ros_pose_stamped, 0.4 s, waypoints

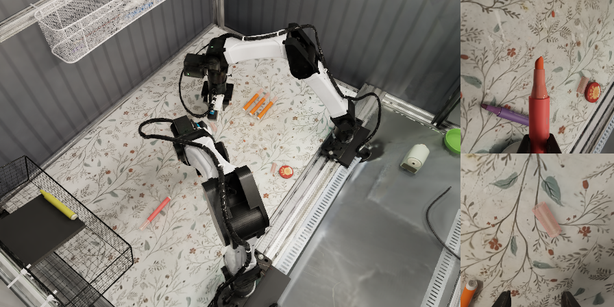R 406 -124 77, 2 -1 -100, 88 47 1, 38. L 239 70 119, -11 -56 -82, -60 -62 50, 14. Camera -95 497 998, 32 -44 -84, -81 -59 0
right_pose: {position: {x: 0.4056, y: -0.1236, z: 0.0768}, orientation: {x: 0.515, y: 0.857, z: -0.002, w: 0.012}}
right_gripper: {position: 0.0377}
left_pose: {position: {x: 0.2395, y: 0.0701, z: 0.1192}, orientation: {x: 0.899, y: -0.321, z: 0.046, w: 0.295}}
left_gripper: {position: 0.0138}

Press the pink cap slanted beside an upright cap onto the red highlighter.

right_pose: {position: {x: 0.4080, y: -0.1003, z: 0.0631}, orientation: {x: 0.333, y: 0.943, z: -0.008, w: -0.002}}
right_gripper: {position: 0.0386}
left_pose: {position: {x: 0.2394, y: 0.0701, z: 0.1192}, orientation: {x: 0.899, y: -0.321, z: 0.046, w: 0.295}}
left_gripper: {position: 0.0000}
